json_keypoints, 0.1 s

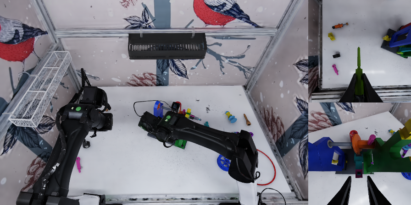R 321 -13 184, 65 -27 -71, -39 -92 -1, 35. L 287 278 249, 42 0 -91, 0 -100 0, 15. Camera -126 71 876, 65 0 -76, -1 -100 0
{"right": {"points": [243.0, 19.0, 269.4, 331.7, 12.3, 184.1, 310.1, -38.8, 183.7]}, "left": {"points": [236.6, 278.6, 357.3, 287.4, 261.2, 248.7, 287.5, 295.7, 248.6]}}

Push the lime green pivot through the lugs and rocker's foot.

{"right": {"points": [244.4, 17.9, 268.0, 333.4, 12.2, 182.9, 312.1, -39.3, 182.4]}, "left": {"points": [236.4, 278.5, 357.3, 287.5, 264.1, 248.7, 287.5, 292.8, 248.6]}}
